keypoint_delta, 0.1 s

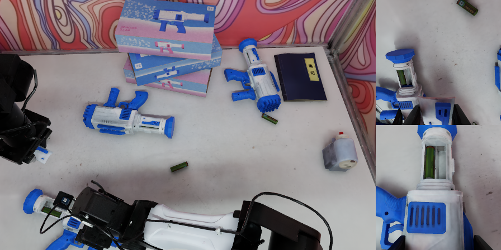R -218 743 161, -62 75 21, 31 0 95, 68. L -320 615 276, -7 100 4, 37 -1 93, 34. Camera 795, 1 87 49, 100 -2 0

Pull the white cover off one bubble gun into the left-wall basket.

R493480503500488543474488464 L501484521444493475469491538
